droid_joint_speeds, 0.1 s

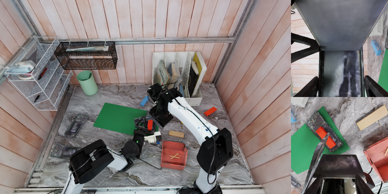R joints 26 101 96 -74 1 79, 330 -146 185, 17 8 -98, -79 -59 -19, 51. L joints -58 126 52 84 -38 103, 355 -66 151, 93 -33 14, 17 8 -98, 75. Camera -77 -55 889, 63 -4 -78, -9 -100 -2

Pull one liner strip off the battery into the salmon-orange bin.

[-0.01, -0.03, 0.40, -0.36, -0.01, -0.01, 0.55, 0.00, 0.01, 0.01, 0.01, -0.01, 0.00, 0.36]
